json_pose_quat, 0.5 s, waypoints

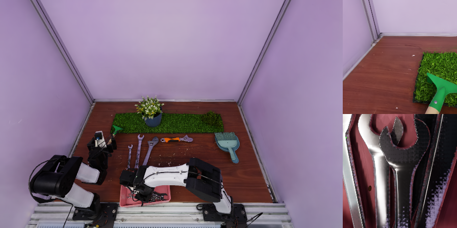R 76 64 31, 0 4 -100, 96 -28 -1, 25. L 344 335 115, 95 28 -14, 27 -96 -12, 93. Camera -132 -65 886, 65 1 -76, 1 -100 -1
{"right": {"position": [0.076, 0.064, 0.031], "rotation": [0.014, -0.801, -0.598, -0.013], "gripper": 0.025}, "left": {"position": [0.344, 0.335, 0.115], "rotation": [0.135, -0.751, -0.063, -0.643], "gripper": 0.093}}

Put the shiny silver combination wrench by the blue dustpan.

{"right": {"position": [0.076, 0.065, 0.042], "gripper": 0.000}, "left": {"rotation": [0.135, -0.751, -0.063, -0.644]}}
